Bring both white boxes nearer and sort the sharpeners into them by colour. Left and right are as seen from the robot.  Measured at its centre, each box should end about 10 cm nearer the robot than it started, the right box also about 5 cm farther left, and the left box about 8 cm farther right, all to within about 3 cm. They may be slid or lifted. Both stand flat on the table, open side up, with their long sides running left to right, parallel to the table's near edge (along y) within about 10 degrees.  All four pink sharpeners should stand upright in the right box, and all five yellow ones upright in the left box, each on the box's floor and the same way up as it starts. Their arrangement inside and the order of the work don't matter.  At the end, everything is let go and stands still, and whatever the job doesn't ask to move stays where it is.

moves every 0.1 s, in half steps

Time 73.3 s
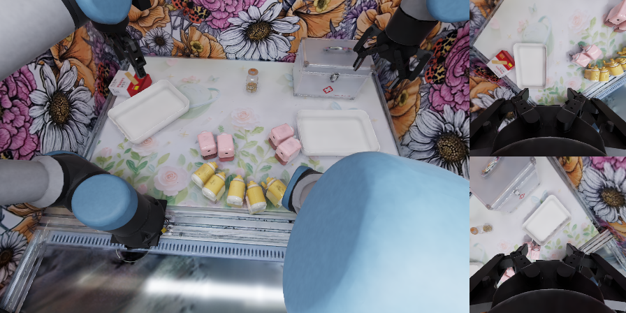C562 R587597356501600501571500429085 L434599367497600499571501429085

R492508501
R472532504500502500500
R442564506500504500500
R412598503500508502500
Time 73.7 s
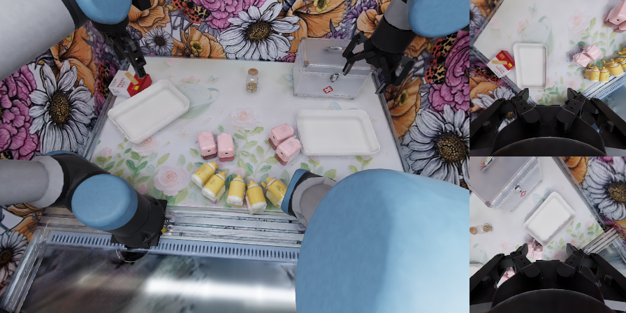C562 R580604357501600501569500428085 L434599367497600499571501429085

R389620490498508502500
R374634471498510502500
R368640452498510500500
R373636431498510500500
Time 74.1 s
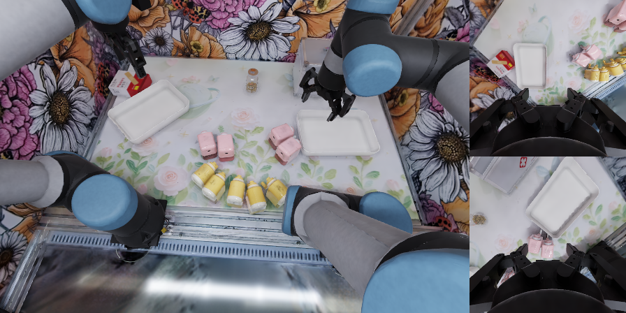C562 R561624354501600501565501424085 L434599367497600499571501429085

R386626420498508500500
R408606417498506502500
R432582427498506502500
R460552449
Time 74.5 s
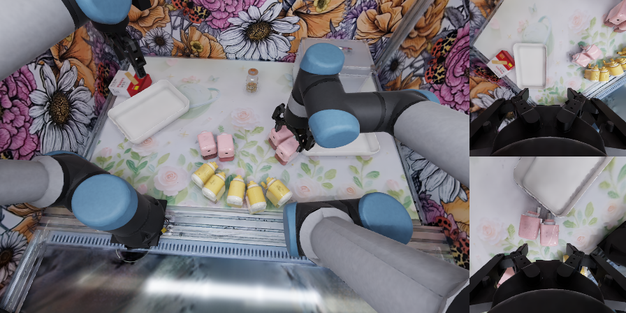C562 R542645339500600501561501421085 L434599367497600499571501429085

R482526473
R495510490
R500506494
R500506494
R500504494
R500504496
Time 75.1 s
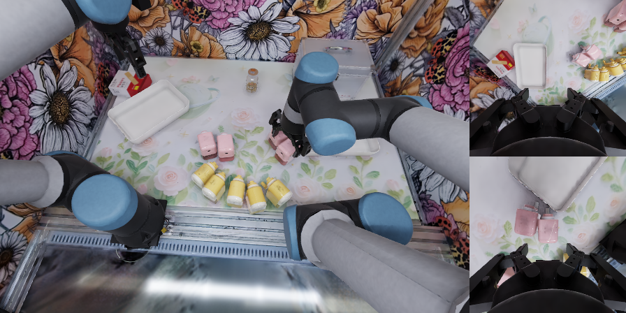C562 R541647337500600501561501421085 L434599367497600499571501429085

R500504496
hold
hold
hold
hold
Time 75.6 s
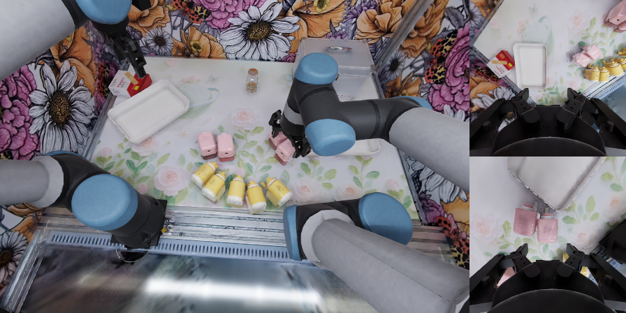C562 R541647337500600500561500421085 L434599367497600499571501429085

R502508500500500500471
R504514500500500500471
R504514502500500500471
R502516502500500500486
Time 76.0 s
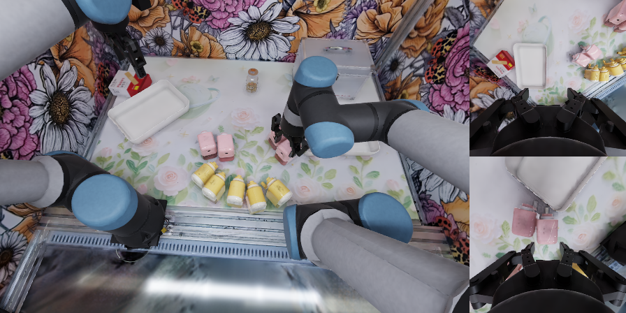C562 R541649337500600500561501421056 L434599367497600499571501429085

R502518502
R502522500
R500518500
R500518500
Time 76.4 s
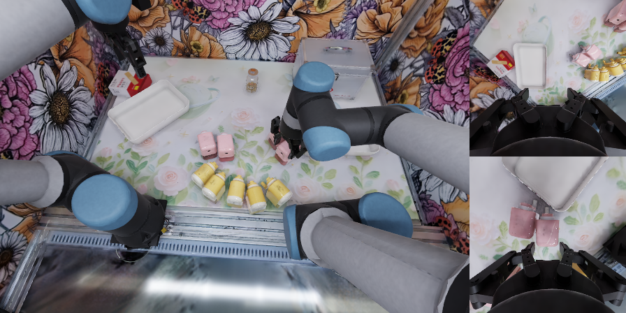C562 R541652337500600501561501421056 L434599367497600499571501429085

R500516500
R502516500
R502514500
R502512500
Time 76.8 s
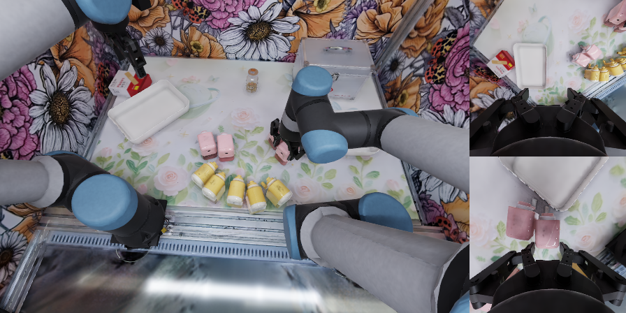C562 R541655337500600501561501421056 L434599367497600499571501429085

R500510500
R500510500
R500508500
R504506502
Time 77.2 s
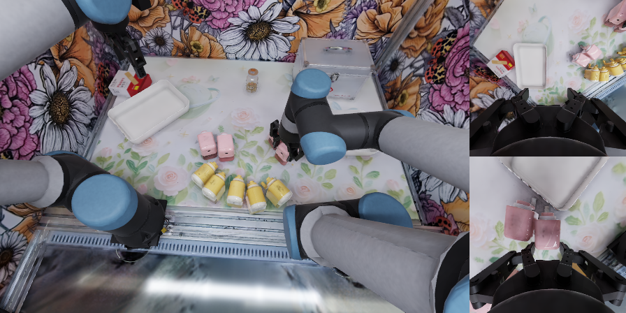C562 R541656337500600501561501421056 L434599367497600499571501429085

R504504504
R506502504
R504502504
R506502504
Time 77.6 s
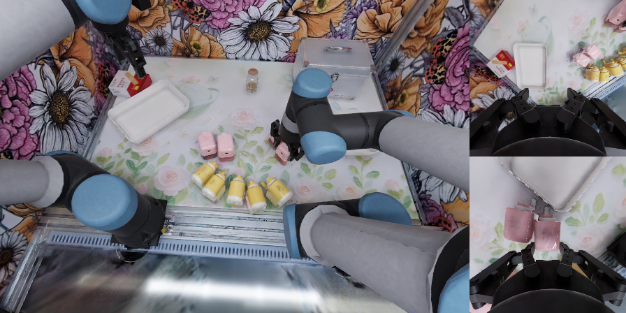C562 R542657337500600500561501421056 L434599367497600499571501429085

R506502506
R506502506
R506502506
R504502506
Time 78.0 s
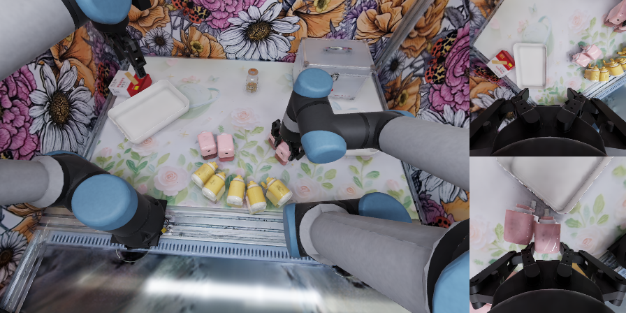C562 R542657338500600500561501421056 L434599367497600499571501429085

R506502506
R506502504
R506502504
R504500504
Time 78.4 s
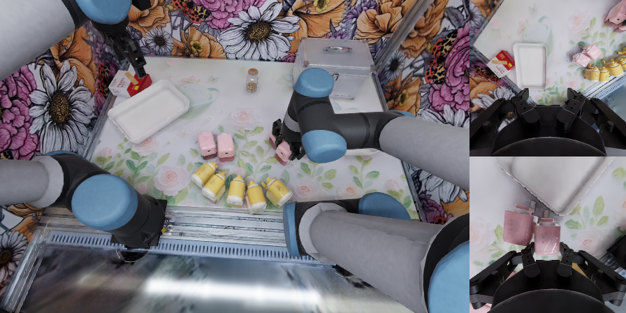C562 R543657338500600500561501421056 L434599367497600499571501429085

R502500504
hold
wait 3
R500498502500500500460
R500494502500500500460
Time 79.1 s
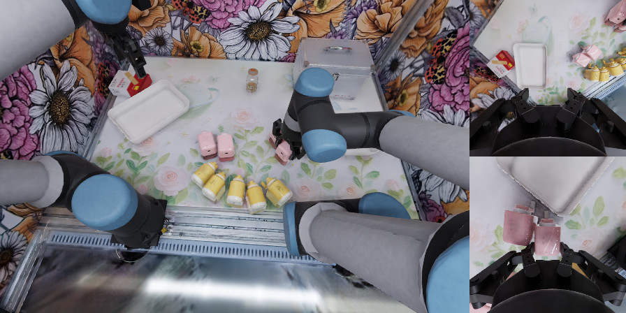C562 R543657339500600500561500421053 L434599367497600499571501429085

R500492500500500500460
R500488498500500500460
R500476500500500500460
R500464502500500500460
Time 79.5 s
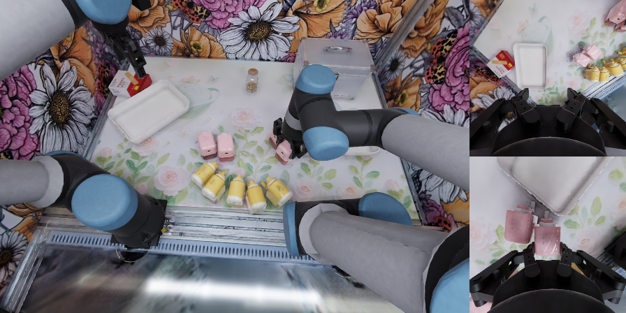C562 R543654338500600500561500421051 L434599367497600499571501429085

R500440502
R500420502
R500406502
R500408502
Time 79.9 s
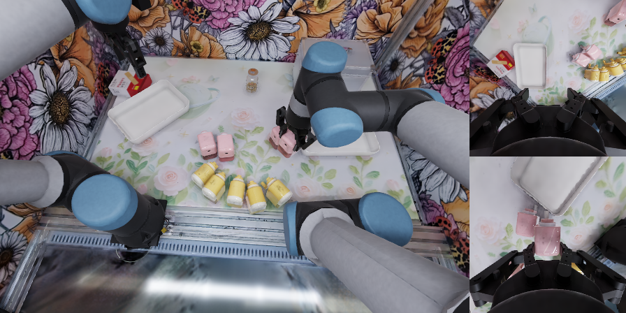C562 R543641338500600499561500421051 L434599367497600499571501429085

R534412522502516500490
R569416539502532500490
R559448534500528500490
R525478514500512500490
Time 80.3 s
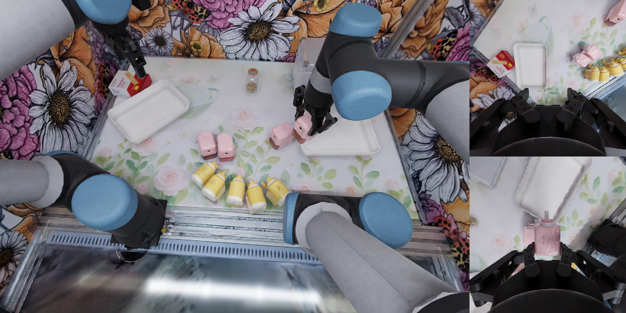C562 R552628343500600500549500413051 L434599367497600499571501429085

hold
hold
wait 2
R515502519500506500490
R563514565500522500490
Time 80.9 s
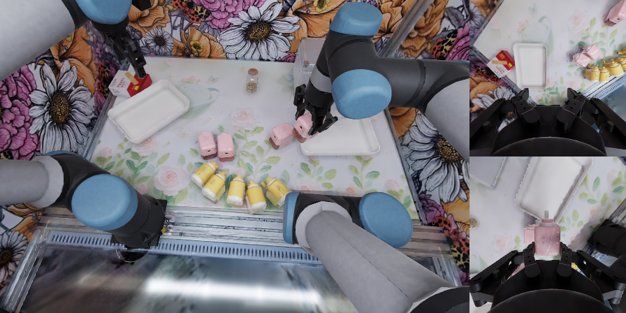C562 R554629346500600500547500412051 L434599367497600499571501429085

R631532617500544500490
R695552640500562500490
R728564625500566500490
R721566588500558500490
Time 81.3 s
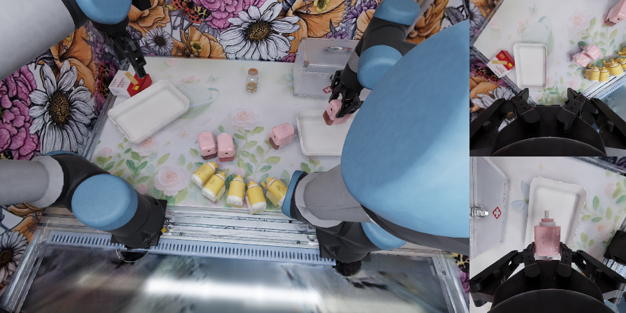C562 R583636366500600500517500401051 L434599367497600499571501429085

R660550548500540500490
R578526518500518500490
R518506505
hold
